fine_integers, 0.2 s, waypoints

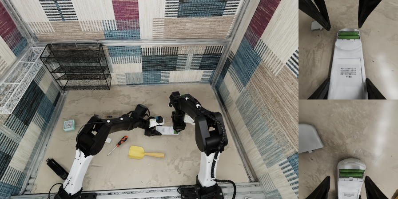R 353 -235 48, -4 -2 -100, -100 4 3, 55. L 354 -130 16, -7 -82 -56, -100 9 -2, 54. Camera -113 -54 891, 63 -2 -78, -5 -100 -1
35256,-23457,4828,21496,-22369,-161,5489,35448,-12990,1623,15442,-17079,8334,5433

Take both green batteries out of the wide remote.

34528,-23000,5276,21199,-23027,258,5406,35384,-12877,1447,15623,-17061,8111,1393
